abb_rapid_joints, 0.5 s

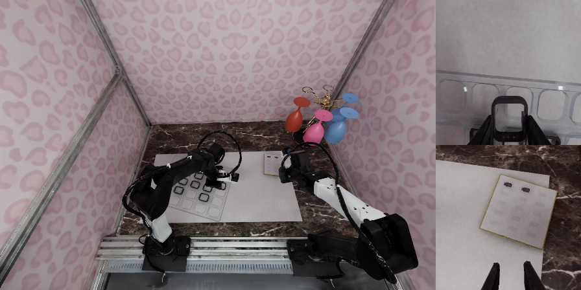R joints 16 72 42 -23 2 3, 315 -221 108, 58 12 -81, 21 -98 0, 27. L joints -32 101 68 -49 16 67, 264 80 67, -5 -31 -95, -98 17 -1, 37. Camera -117 36 887, 60 6 -79, 4 -100 -5
T_ROB_R: MoveAbsJ [15.9,71.8,41.6,-23.0,2.3,3.1], vmax, fine, tool0;
T_ROB_R: g_MoveTo 26.9;
T_ROB_L: MoveAbsJ [-32.2,101.2,68.2,-48.7,16.2,66.7], vmax, fine, tool0;
T_ROB_L: g_MoveTo 36.8;

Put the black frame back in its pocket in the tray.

T_ROB_R: g_MoveTo 29.7;
T_ROB_L: MoveAbsJ [-17.7,90.5,57.6,-51.9,18.3,85.6], vmax, fine, tool0;
T_ROB_L: g_MoveTo 0.0;
